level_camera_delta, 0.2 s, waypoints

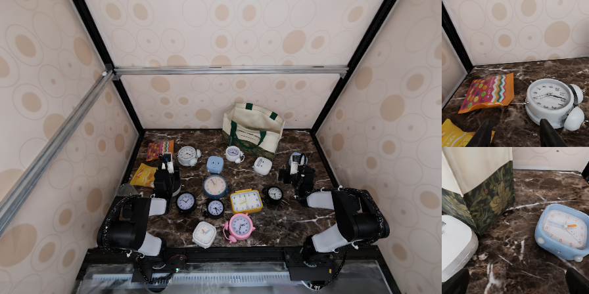R 362 801 516, 3 47 88, 100 -5 -1, 94. L -241 738 511, -11 19 98, 99 14 9, 46. Camera 882, 1 77 64, 100 -1 0

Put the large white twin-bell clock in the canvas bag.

L560522548465523509478
